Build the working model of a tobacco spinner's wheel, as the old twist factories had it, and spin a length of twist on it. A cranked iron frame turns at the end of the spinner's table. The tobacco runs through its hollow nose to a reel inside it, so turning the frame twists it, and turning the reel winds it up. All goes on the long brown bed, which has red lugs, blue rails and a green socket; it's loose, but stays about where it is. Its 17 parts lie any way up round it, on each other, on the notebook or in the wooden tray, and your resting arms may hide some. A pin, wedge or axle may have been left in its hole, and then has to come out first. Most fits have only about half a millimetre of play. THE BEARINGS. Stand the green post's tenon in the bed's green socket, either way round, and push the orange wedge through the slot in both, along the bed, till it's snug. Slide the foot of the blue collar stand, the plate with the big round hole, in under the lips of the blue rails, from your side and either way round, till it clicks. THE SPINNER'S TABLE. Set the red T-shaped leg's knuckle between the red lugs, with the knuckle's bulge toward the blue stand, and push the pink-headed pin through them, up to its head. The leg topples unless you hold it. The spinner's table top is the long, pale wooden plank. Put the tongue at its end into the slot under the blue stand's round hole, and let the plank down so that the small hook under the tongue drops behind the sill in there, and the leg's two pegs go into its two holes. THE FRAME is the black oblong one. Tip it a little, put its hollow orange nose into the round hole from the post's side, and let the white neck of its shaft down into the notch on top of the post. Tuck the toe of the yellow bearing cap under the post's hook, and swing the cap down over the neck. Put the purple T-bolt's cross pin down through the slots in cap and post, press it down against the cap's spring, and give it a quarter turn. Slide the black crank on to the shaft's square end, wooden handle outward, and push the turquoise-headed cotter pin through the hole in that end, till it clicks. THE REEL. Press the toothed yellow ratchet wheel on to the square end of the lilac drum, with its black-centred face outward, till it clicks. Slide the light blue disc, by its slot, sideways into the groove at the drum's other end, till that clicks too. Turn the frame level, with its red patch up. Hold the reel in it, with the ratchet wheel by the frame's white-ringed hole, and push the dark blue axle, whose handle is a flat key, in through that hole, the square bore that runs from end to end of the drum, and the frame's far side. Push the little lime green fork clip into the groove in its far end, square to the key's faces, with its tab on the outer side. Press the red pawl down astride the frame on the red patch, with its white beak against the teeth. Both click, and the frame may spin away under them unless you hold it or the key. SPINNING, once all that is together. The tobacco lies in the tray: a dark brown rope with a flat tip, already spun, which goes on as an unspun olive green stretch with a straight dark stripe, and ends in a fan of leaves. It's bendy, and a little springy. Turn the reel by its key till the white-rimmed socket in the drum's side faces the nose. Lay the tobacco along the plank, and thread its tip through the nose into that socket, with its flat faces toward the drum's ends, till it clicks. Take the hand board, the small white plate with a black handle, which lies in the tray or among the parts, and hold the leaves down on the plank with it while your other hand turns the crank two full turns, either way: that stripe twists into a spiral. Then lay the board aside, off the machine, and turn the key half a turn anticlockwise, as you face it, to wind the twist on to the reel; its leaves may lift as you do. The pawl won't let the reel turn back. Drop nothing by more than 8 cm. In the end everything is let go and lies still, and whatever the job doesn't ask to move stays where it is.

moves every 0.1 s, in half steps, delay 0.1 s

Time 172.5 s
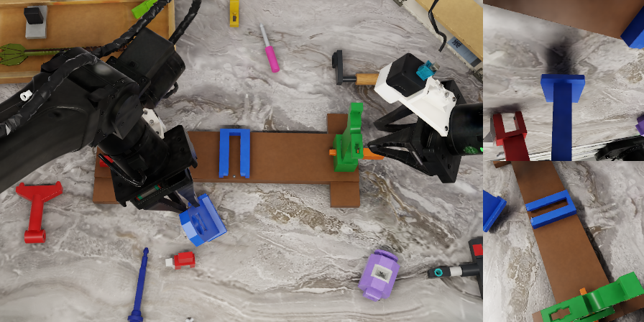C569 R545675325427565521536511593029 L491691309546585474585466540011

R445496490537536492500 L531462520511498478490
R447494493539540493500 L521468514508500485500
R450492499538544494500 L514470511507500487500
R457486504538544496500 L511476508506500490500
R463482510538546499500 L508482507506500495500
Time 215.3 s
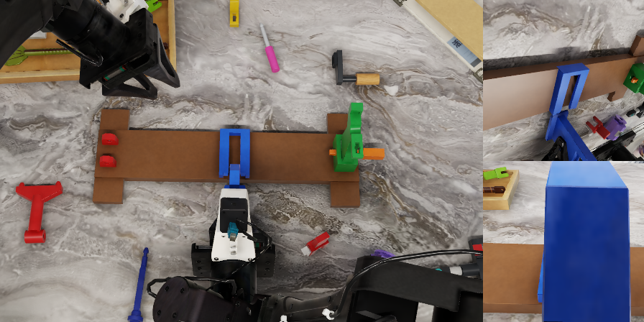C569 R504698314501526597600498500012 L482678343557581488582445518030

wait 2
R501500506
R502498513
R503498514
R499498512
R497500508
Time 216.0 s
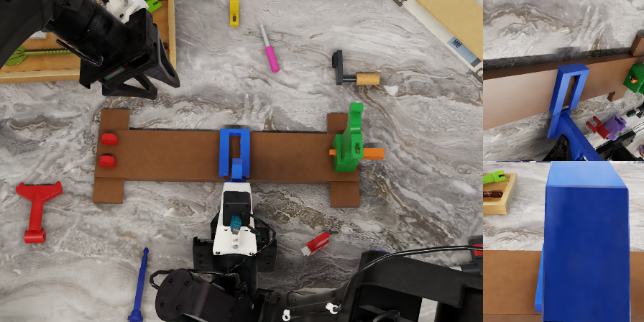C569 R505697316501526596600500499012 L482678343557581488582445518030

R497500508
R497502508
R498504505
R499504503
hold
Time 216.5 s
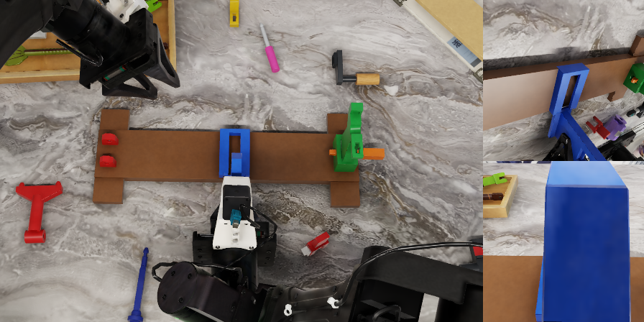C569 R505697317501526596600500499012 L482678343557581488582445518030

hold
hold
hold
hold
hold
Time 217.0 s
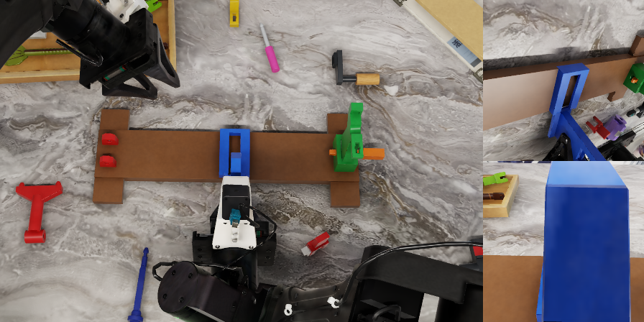C569 R505697317500527596600500500012 L482678343557581488582445518030

hold
hold
hold
hold
hold
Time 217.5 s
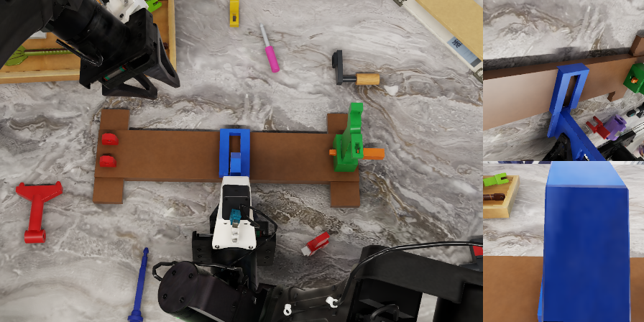C569 R504697317500526596600500500012 L482678343557581488582445518030

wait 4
R503500505
R502500513
R502500513
R501500515
R501500520
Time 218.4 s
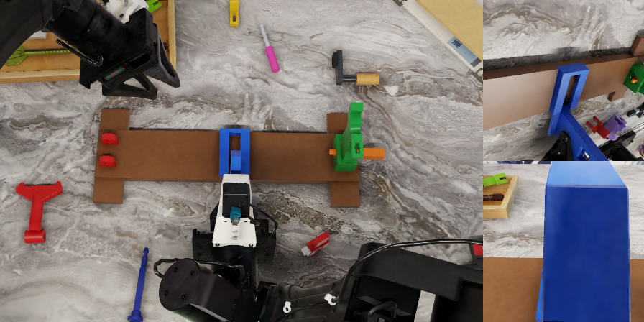C569 R504697318500526597600500500012 L482678343557581488582445518030

R499500521
R500500522
R501498524
R500498522
R500498522
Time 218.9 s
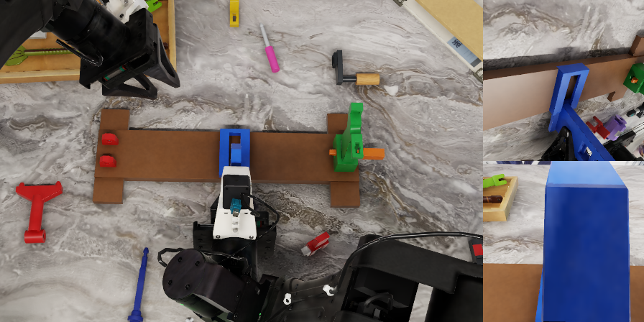C569 R505697321500526596600500500012 L482678343557581488582445518030

R500498522
R500498522
R500498522
R501498524
R500498522
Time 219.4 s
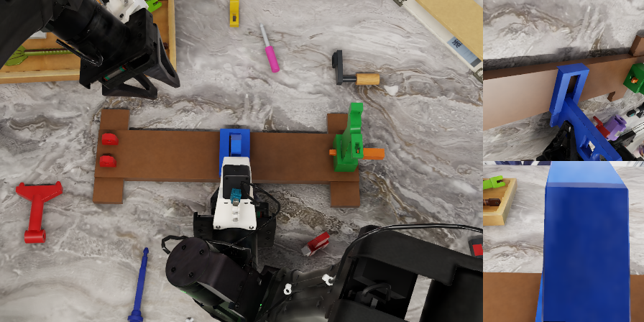C569 R504697324500527596600500500012 L482678343557581488582445518030

R500498522
R500498522
R500498522
R501498524
R499498525
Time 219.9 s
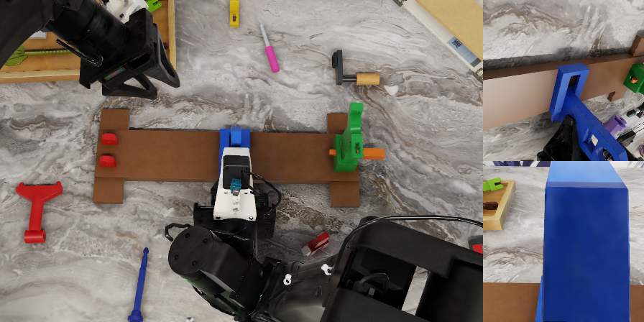C569 R504697327500527596600500500012 L482678343557581488582445518030

R500498522
R500498522
R500498522
R500498522
R501498524
